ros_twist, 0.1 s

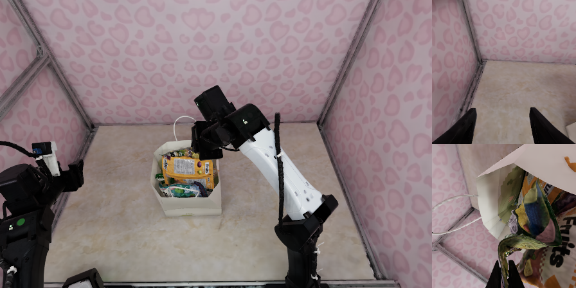R 328 -1 337, 36 51 -79, -86 -15 -49, 9. L 299 373 302, 93 8 -35, 9 -100 0, 64. Camera -116 -66 880, 64 1 -77, -1 -100 -1

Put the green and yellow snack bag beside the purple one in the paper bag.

right_twist: {linear: {x: 0.011, y: 0.010, z: -0.004}, angular: {x: -0.02, y: -0.05, z: 0.00}}
right_gripper: {position: 0.007}
left_twist: {linear: {x: 0.000, y: 0.000, z: 0.000}, angular: {x: 0.00, y: 0.00, z: 0.00}}
left_gripper: {position: 0.064}
